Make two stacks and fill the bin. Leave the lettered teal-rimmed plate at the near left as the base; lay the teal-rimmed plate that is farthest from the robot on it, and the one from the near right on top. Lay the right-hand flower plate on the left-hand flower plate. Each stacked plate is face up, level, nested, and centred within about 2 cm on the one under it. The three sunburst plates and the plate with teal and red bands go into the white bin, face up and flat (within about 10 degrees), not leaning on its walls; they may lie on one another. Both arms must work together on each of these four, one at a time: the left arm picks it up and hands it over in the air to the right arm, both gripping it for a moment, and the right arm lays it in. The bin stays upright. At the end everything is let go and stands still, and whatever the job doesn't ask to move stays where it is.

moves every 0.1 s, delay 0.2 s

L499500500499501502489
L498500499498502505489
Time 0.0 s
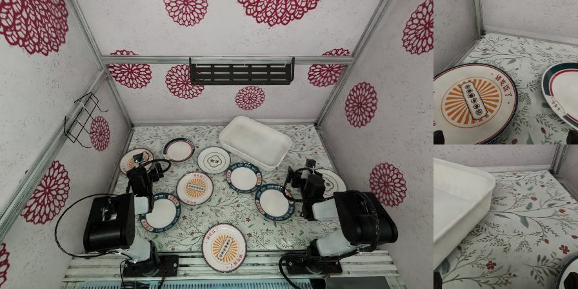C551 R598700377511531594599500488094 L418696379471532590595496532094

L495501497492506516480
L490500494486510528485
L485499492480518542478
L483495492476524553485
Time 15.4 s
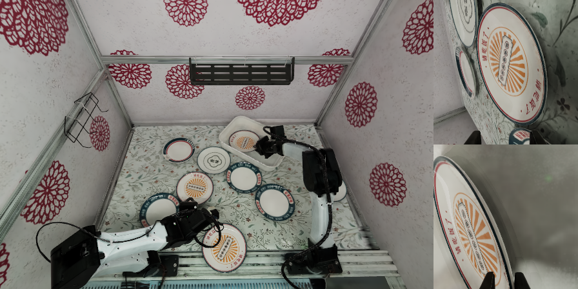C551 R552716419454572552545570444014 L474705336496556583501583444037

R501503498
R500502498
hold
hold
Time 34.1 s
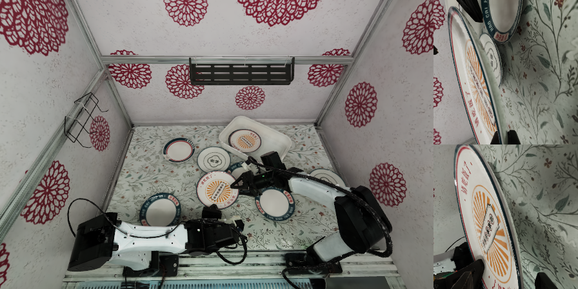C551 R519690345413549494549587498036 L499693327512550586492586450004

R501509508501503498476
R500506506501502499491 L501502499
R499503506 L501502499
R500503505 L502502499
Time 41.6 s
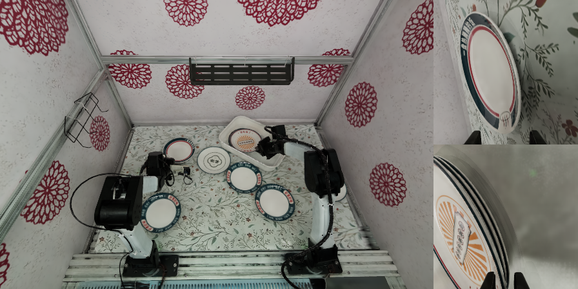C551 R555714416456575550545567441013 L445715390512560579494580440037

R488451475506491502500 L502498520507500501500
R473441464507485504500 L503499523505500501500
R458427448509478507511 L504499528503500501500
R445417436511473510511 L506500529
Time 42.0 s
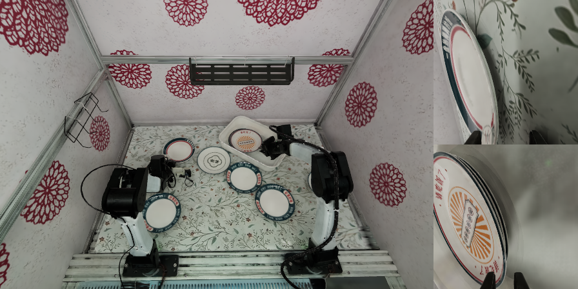C551 R557706410454574550546568442013 L444719394512558581494582443037

R438425427511469512521 L505501522
R438437423510468513515 L504501515
R445460427507470512522 L503502507
R450476432506472512515 L503501506
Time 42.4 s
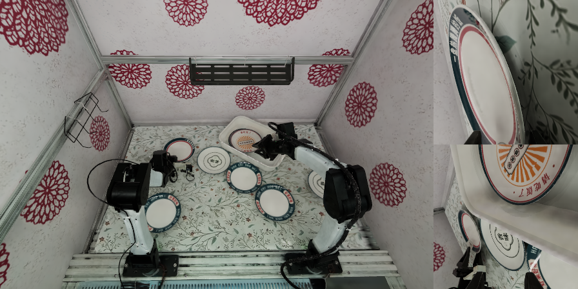C551 R541683392435562544550578463037 L445719400511557582493582444037

R462484449505478510520 L503501505
R470484463506483509512 L503501505
R477483482508489507507 L503501505500500500479
R480486491508492506500 L503501505500500500479
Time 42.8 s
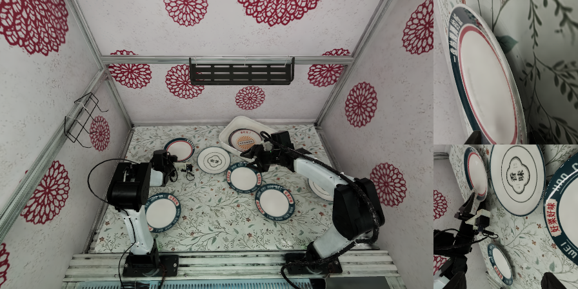C551 R529683374423557528550582472063 L445719401511557582493582444037

R480491497507494504500 L502500504500500500472
R479497500506496504500 L501497505501500500483
R482500500504497503500 L500485504502500500495
R487502500503498502500 L500478501
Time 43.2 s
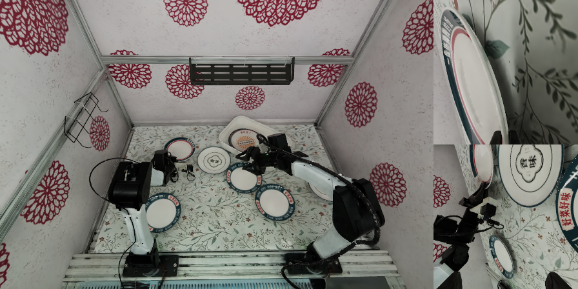C551 R525682373420553527549584478064 L446720401511557581493582443005

R492499501502499502500 L500457499
R494495501503499502500 L501437499
R495495500503499501500 L508426494504500500496
R495496499 L515423491507500499496
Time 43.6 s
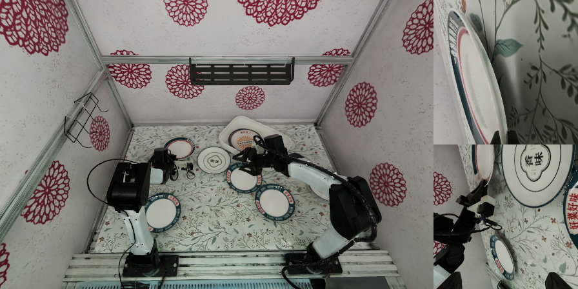C551 R523683373419552526548585479064 L446715400511561578493579439004

R496497498 L531443473506501499496
R496497498 L542463459505500499496
R498498499 L550480446505499499496
R499498499 L552491440504498499496
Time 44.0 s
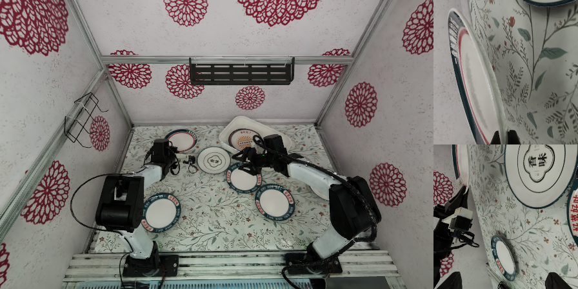C551 R522683373419552527548585480064 L455696395513557581492582444004

L548490443506496499496
L544485448509494498496
L534482459510492497496
R500498500 L526482467510491496496
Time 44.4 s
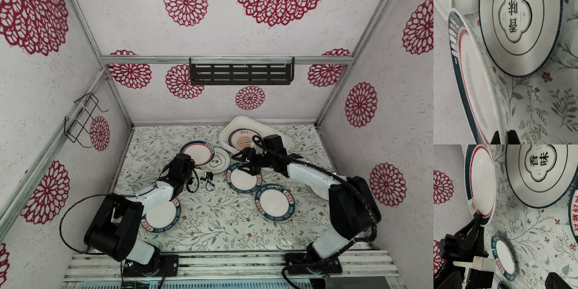C551 R522683373419552527548586481064 L477698374517558579486581443004

R500498500 L511484482508490496496
R500498500 L500485490507490496496
R500498500 L492486499507491497496
L490485502507493497496
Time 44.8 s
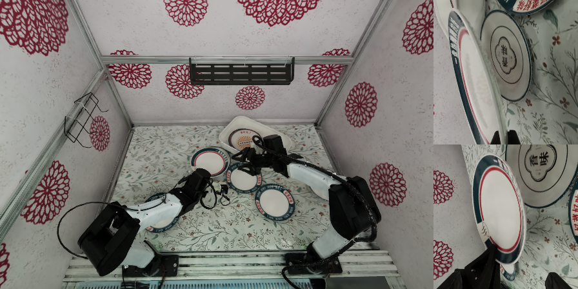C551 R522683373419552527548586481064 L488697364516556581487583446004

L492486502506495497496
L495486502506497497496
L496486502506497497496
L496486502506497497496
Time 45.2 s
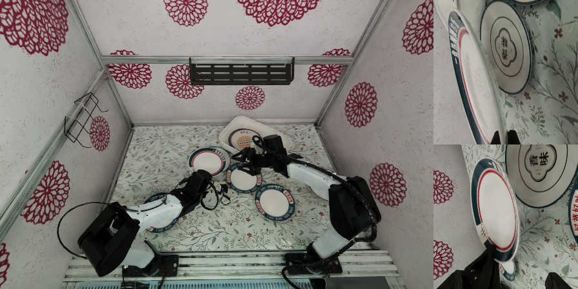C551 R522683373419552527548586481064 L486697364512555582489583446004

L498487502505498497496
L500489503504499497496
L501493503503499498496
L501497502
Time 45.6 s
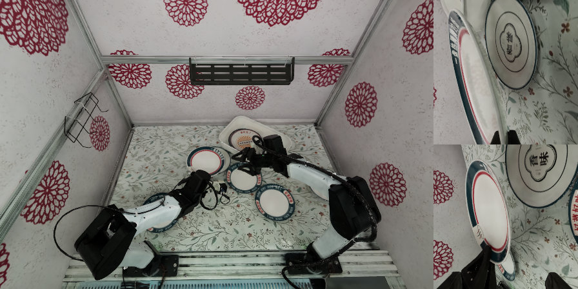C551 R522683373419552527548586481064 L485695364511552585491585449004

hold
hold
hold
L500502499
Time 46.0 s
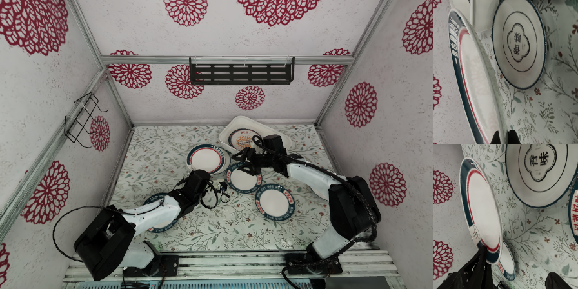C551 R522683373419552527548586481064 L485693365511550586493586450004

L500502499
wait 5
R495502502
R491504503
R476510508500500501500
R464516515
R457521520499501502500
R458523522498502502500
